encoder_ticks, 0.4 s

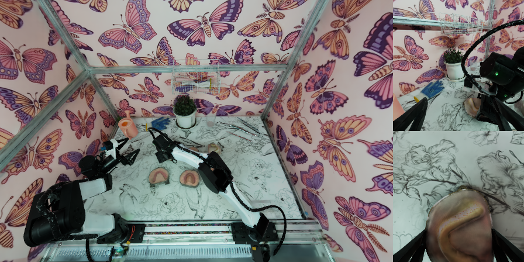R joints 51 143 120 -36 11 17, 404 140 28, 46 27 -85, 50 -86 0, 89. L joints 22 86 23 68 63 -1, 351 282 209, 75 -66 6, -66 -75 -5, 95. Camera -49 -48 798, 64 0 -77, -1 -100 -1
2633,3675,3408,1639,2178,2244,89,2297,3023,2313,2820,2765,2034,95

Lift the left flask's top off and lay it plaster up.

2641,3674,3391,1678,2195,2236,60,2302,3009,2313,2772,2763,2008,95
